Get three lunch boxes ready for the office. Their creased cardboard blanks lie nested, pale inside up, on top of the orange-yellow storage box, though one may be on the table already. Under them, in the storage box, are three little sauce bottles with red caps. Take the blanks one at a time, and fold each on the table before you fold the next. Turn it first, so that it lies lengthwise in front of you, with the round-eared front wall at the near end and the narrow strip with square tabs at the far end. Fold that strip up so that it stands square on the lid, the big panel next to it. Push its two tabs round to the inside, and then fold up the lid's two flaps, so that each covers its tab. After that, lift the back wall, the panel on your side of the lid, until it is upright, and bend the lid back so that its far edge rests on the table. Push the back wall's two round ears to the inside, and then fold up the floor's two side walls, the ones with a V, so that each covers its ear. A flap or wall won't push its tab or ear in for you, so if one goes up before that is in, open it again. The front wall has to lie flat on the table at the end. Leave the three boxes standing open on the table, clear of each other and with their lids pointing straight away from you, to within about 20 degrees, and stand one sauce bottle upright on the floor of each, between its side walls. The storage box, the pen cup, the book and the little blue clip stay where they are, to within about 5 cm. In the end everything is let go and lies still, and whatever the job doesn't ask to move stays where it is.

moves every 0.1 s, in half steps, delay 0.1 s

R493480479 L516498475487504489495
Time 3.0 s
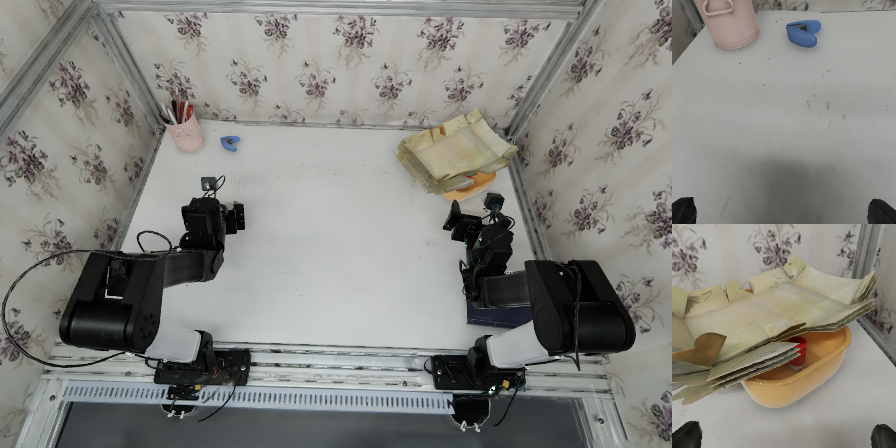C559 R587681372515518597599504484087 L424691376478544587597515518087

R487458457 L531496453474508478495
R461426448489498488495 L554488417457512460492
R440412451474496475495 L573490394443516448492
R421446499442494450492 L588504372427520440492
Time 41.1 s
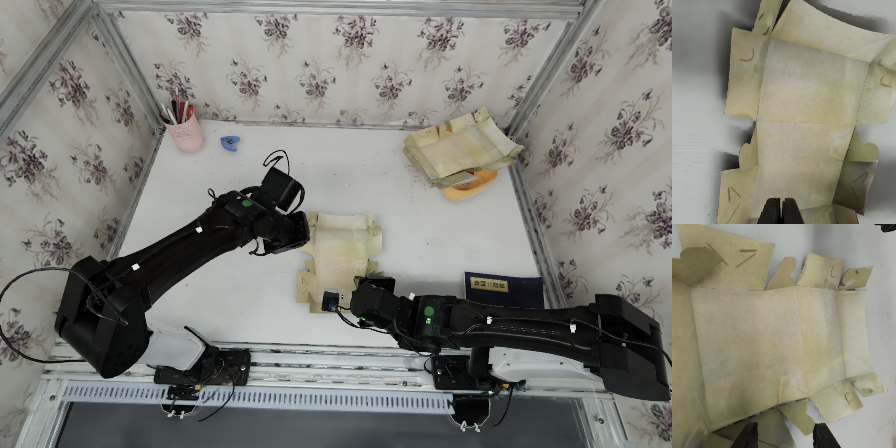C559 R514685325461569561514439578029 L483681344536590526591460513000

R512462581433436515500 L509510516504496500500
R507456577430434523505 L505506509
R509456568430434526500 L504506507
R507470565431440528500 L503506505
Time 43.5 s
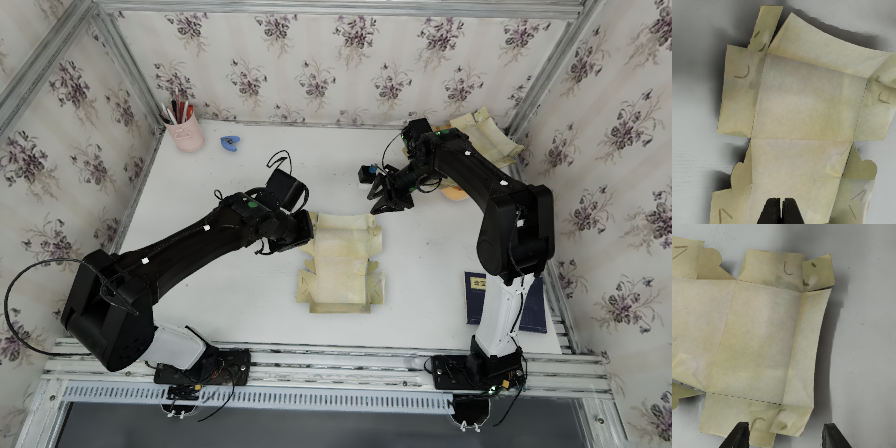C559 R522681370437577491486500599037 L485683347535589529590459514000

hold
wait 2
R489506509494504497500 L517514506499492498500
R476512514486506496500 L534528515496482498500
R455518526478510494500 L558548529495470499500
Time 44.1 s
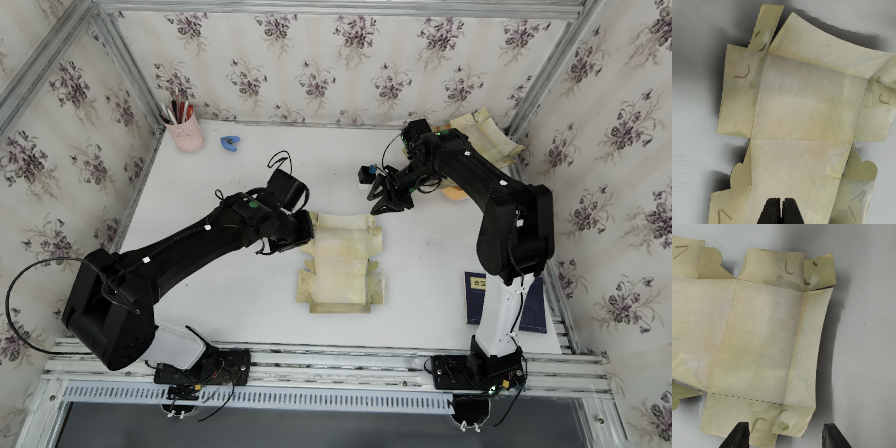C559 R521682371437577489486502599037 L486685347535589528590460517000

R441522534471516493500 L573558544494460497500
R437524536467520494500 L573566551499460494500
R438524533463522491500 L565570553504464491500
R446534526464522493500 L543560543507474492500
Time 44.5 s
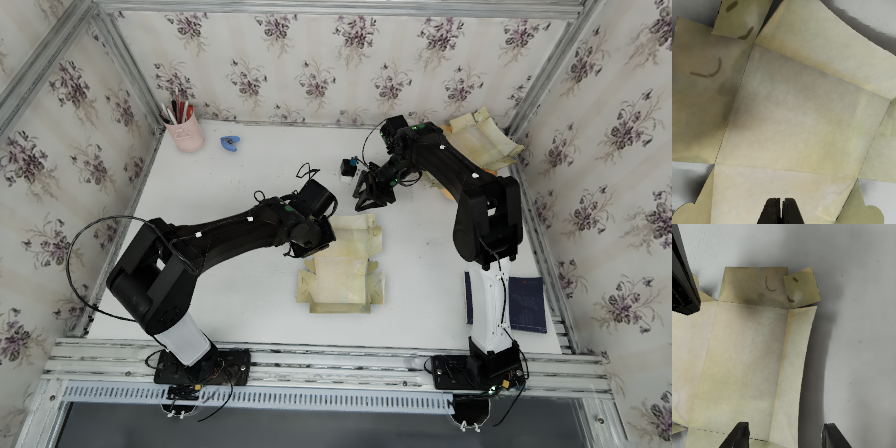C559 R510687377439577483492515599037 L497699351529592527587463532000

R452542520465520495500 L530548533508482493500
R470558503472516495500 L518530524509490495500
R482566501480512497500 L509526516507494496500
R492558498490508499500 L502526508506496499500
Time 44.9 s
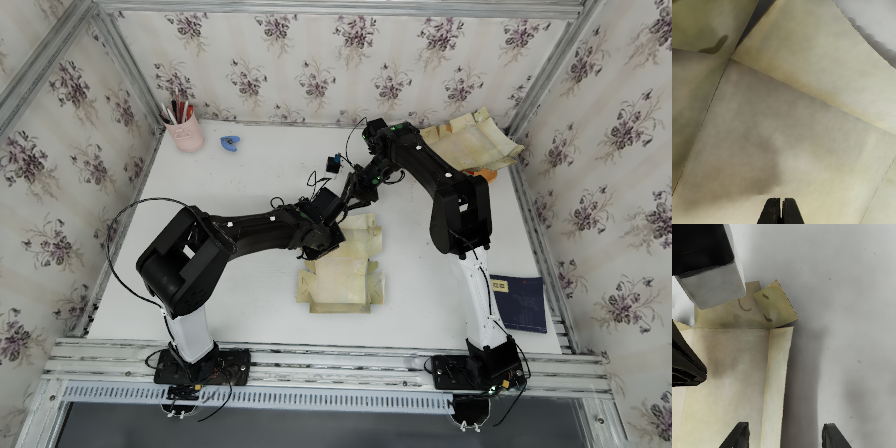C559 R505695379440577477499528596037 L500705354529591530584460537000

R491550505 L499528503
R490544506 L498520501
R486540503 L498512501
R486530496 L497512499
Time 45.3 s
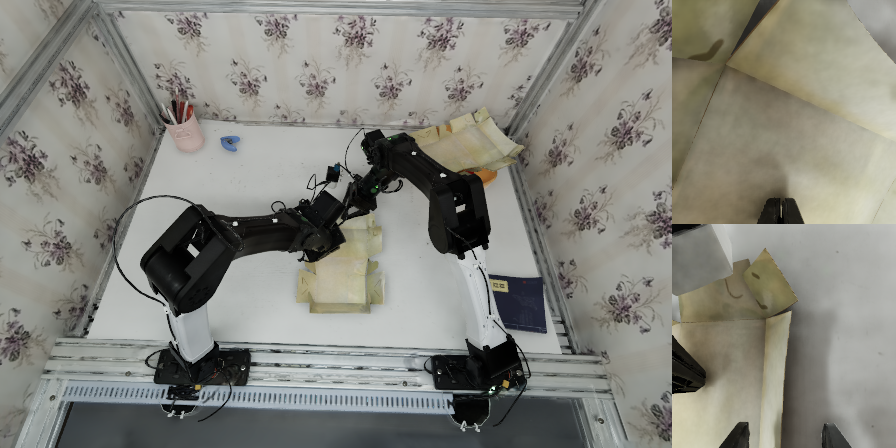C559 R505702377441576475502532595037 L501707355530590532583459537000

R488518491 L496512498
R490500490 L496512498
R491482492506500506500 L495512496
R494476490 L494512497
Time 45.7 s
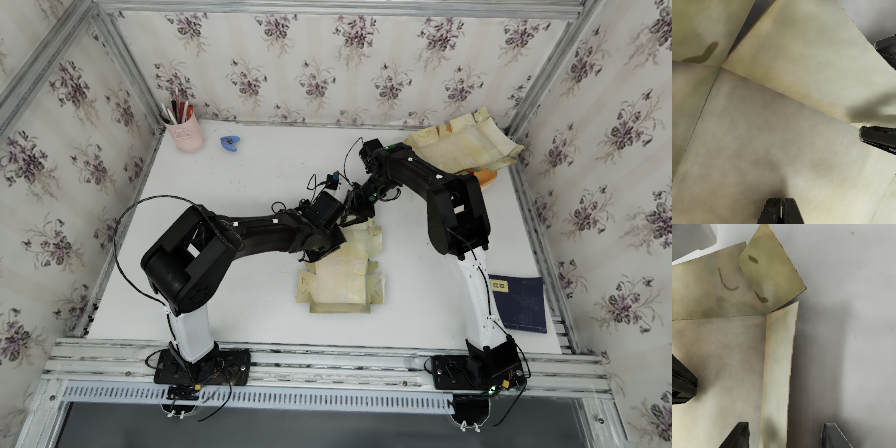C559 R504707375440576474502533594037 L501707356530589533583458536000

R495466487 L494512497
R498462488 L494512497
R500458491507502501500 L494512497
R501460493507502501495 L494512497
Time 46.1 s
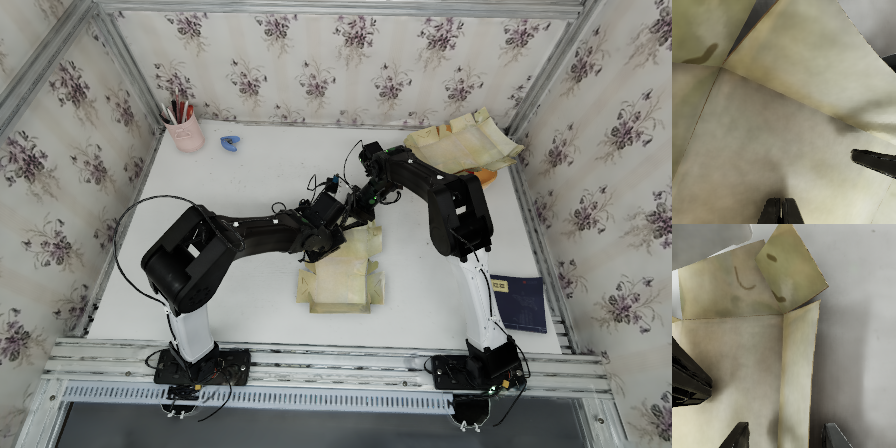C559 R504706371440575473501534594037 L501708356530589533583458536000

R500462496507502501495 L495510496
R491474500526502501492 L495512496
R484482504544502500492 L494512497
R484480509560502500492 L494512497
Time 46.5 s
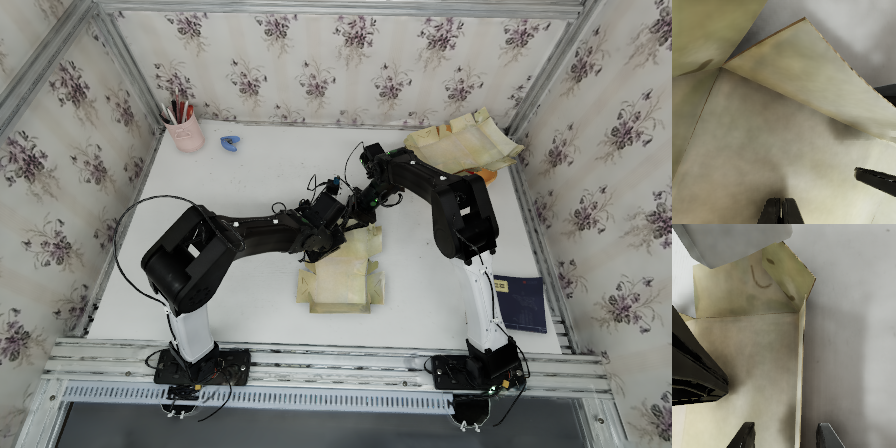C559 R505706369440576475501532595029 L501708356530589533583458537000

R482470522570502502492 L494512497
R483468523553502504492 L495512496
R483468523534502504492 L495510496
R485470522519502505493 L494512497
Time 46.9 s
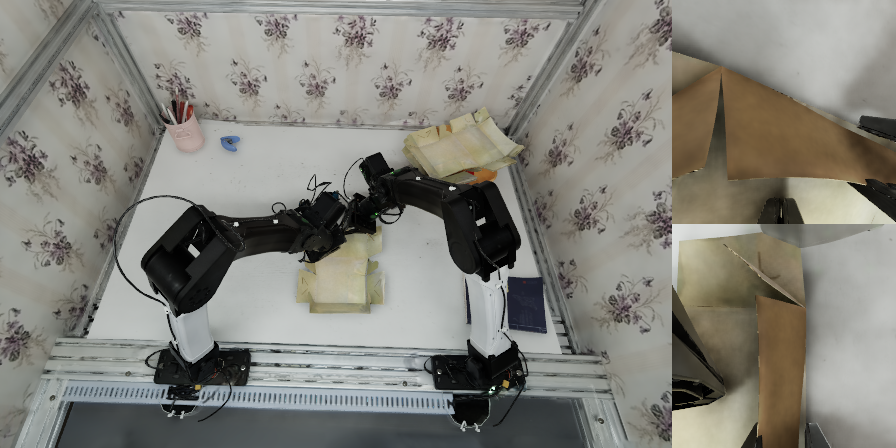C559 R505706368441581494501508600018 L501708356530589533583458537000

R489474520514502504500 L494512497
R491476517511502503494 L494512497
R493476516511502503495 L494512497
R493478511508502502495 L494512497
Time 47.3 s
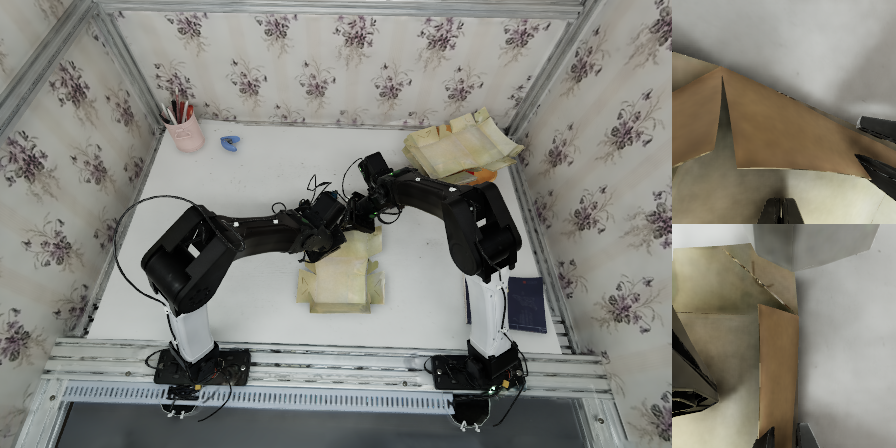C559 R504705369441581498501504600008 L501708356530589534583458537000

R494480506505500501495 L494512497
R494482501 L494510497
R495484499 L494512497
R495484499 L494512497
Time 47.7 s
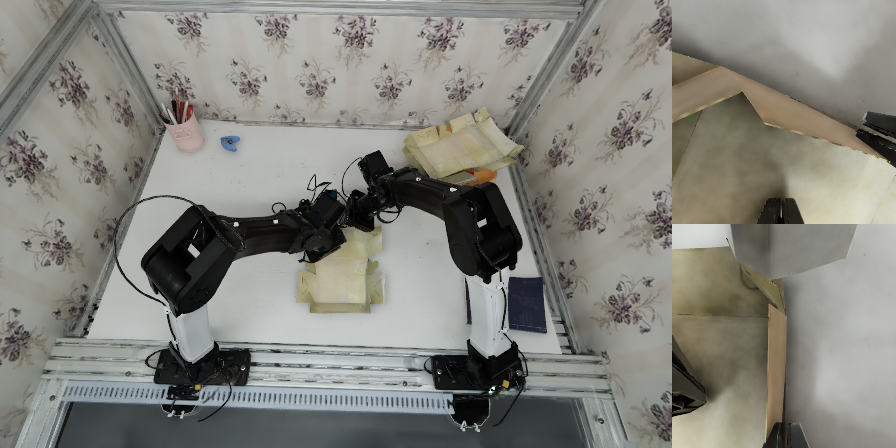C559 R504705371441581500502501600002 L501708356530589534583458537000

R495484499 L494512497
R495486499500500504506 L500484491
R495488499 L504456486
R495492499 L492424486
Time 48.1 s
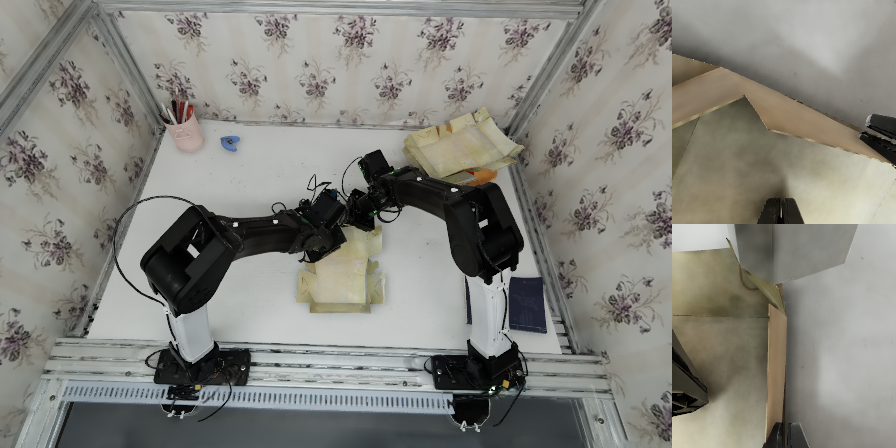C559 R504703371441581501502501600002 L501707356530589534583458537000

R496500500 L481396488
R503512505 L439386507501510493500
R509518511 L403394523504524486500
R510518510 L373420544502530487500
